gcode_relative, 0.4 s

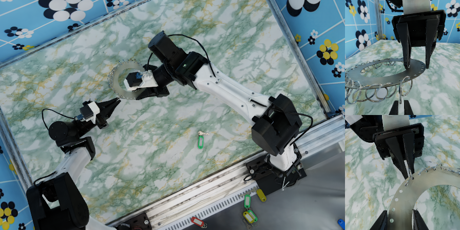R 419 35 125, -4 87 -49, 99 -2 -12, 27. L 430 114 102, 17 -98 -1, -98 -17 0, 6. Camera 281 -23 815, 4 -2 -100, -42 -91 0

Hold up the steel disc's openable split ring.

T1 G91 G1 X-0.4 Y1.2 Z-12.0 A11.2 B1.8 C0.8 S0.0
T2 G91 G1 X0.1 Y0.0 Z0.4 A0.0 B0.0 C0.0 S5.2
